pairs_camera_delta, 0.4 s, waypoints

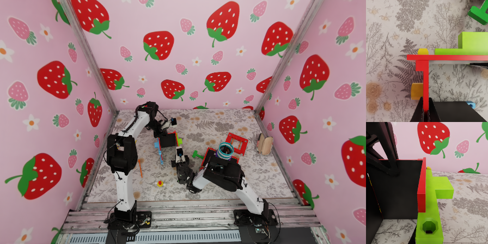R -30 169 893, -18 -72 67, 98 -13 13, 5. L -102 80 909, 47 52 71, 19 73 -66, 5. Camera 863, 1 -67 -74

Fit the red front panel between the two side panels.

R: position x=+0 y=-1 z=-1 rotation rx=+0.1 ry=-0.6 rz=+0.4 grip=+29 | L: grip=-5
